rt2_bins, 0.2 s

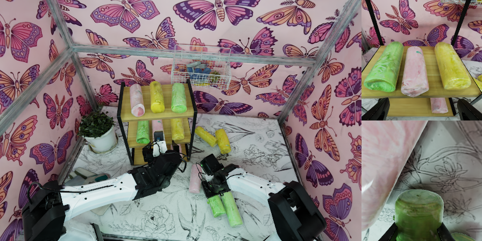R 254 -129 30, 18 8 -98, 40 -91 0, 40. L 337 93 240, 95 14 -27, 16 -99 5, 84. Camera -102 2 882, 67 3 -75, 7 -100 3

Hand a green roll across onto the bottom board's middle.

0 128 128 128 128 128 127 187 107 120 124 127 130 119 14
